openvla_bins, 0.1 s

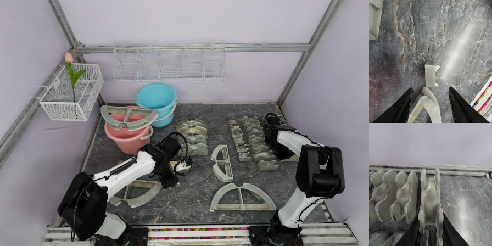R 492 149 899, 65 43 62, 8 78 -62, 32. L -61 243 817, 18 56 81, 41 71 -58, 62. Camera 864, 0 -64 -77

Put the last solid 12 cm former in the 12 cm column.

128 128 128 128 128 127 0 128 128 128 128 128 128 174
